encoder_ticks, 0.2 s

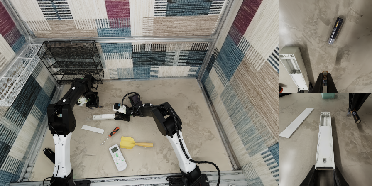R joints 31 137 89 3 -49 -39, 406 87 12, 0 88 -47, 100 0 0, 28. L joints -8 135 121 -72 8 -98, 470 218 57, 4 -15 -99, 100 1 4, 8. Camera -113 -54 891, 63 -2 -78, -5 -100 -1
2406,3610,3062,2078,1489,1602,28,1959,3582,3429,1228,2143,928,8

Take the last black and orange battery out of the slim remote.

2405,3608,3061,2069,1497,1603,0,1960,3621,3419,1256,2167,929,3
